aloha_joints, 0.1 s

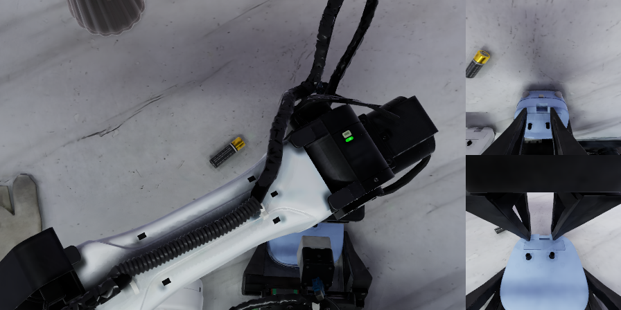R joints 80 102 27 8 66 66, 191 -82 20, 92 0 -38, -1 -100 -1, 91. L joints -57 133 117 -73 0 -57, 240 -78 52, 0 0 -100, 0 -100 0, 35. Camera 154 0 753, 19 1 -98, 4 -100 0
[-1.003, 2.323, 2.034, -1.279, -0.001, -1.001, 0.37, 1.391, 1.780, 0.474, 0.147, 1.152, 1.144, 0.96]

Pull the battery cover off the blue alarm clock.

[-1.005, 2.328, 2.030, -1.267, 0.001, -1.002, 0.00, 1.391, 1.780, 0.475, 0.147, 1.153, 1.141, 0.82]
